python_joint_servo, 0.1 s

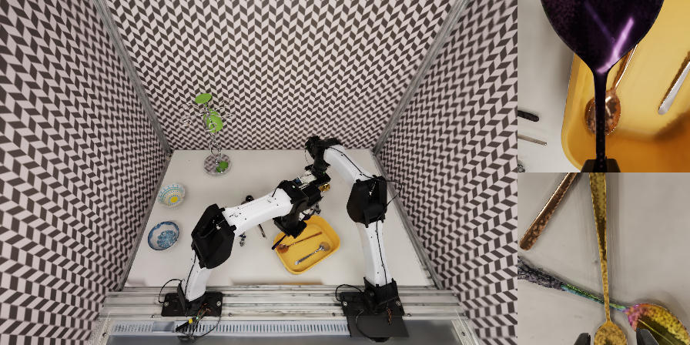R joints 17 136 127 -79 0 -99, 449 -168 80, 2 1 -100, 90 43 2, 29. L joints -58 116 102 -74 1 -12, 211 -30 118, 0 -4 -100, -72 -70 3, 5. Camera -120 73 871, 63 0 -78, 0 -100 -1
right.servo_j([0.297, 2.366, 2.214, -1.382, -0.004, -1.722])
right.gripper.move(0.029)
left.servo_j([-1.010, 2.019, 1.782, -1.298, 0.019, -0.203])
left.gripper.move(0.005)

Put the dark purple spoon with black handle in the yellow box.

right.servo_j([0.297, 2.366, 2.215, -1.382, -0.004, -1.722])
right.gripper.move(0.028)
left.servo_j([-1.069, 2.211, 2.020, -1.378, -0.010, -0.145])
left.gripper.move(0.000)
